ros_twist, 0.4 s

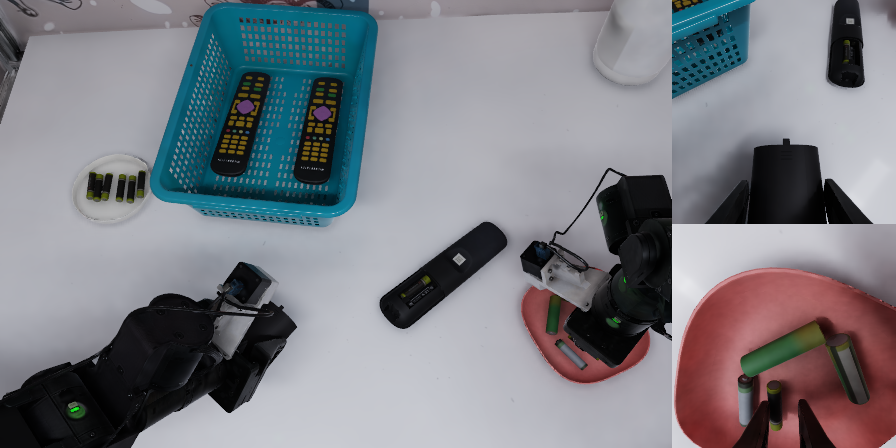R 234 -291 25, 1 0 -100, 73 -68 1, 19. L 216 102 76, 57 -47 -67, -63 -78 0, 50. Camera 10 -15 724, 47 4 -88, 3 -100 -3

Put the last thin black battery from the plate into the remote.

right_twist: {linear: {x: -0.004, y: 0.000, z: -0.004}, angular: {x: 0.01, y: 0.01, z: -0.02}}
right_gripper: {position: 0.019}
left_twist: {linear: {x: 0.000, y: 0.000, z: 0.000}, angular: {x: 0.00, y: 0.00, z: 0.00}}
left_gripper: {position: 0.047}
